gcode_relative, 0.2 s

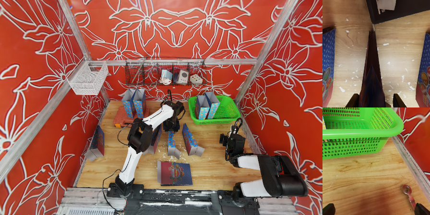R 346 -341 77, 86 -29 -42, -24 -95 18, 94. L 340 58 92, -4 -2 -100, 7 -100 2, 38. Camera -151 72 881, 67 6 -74, 7 -100 -2

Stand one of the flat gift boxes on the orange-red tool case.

T2 G91 G1 X-1.1 Y0.8 Z-1.8 A0.0 B0.4 C0.0 S31.3
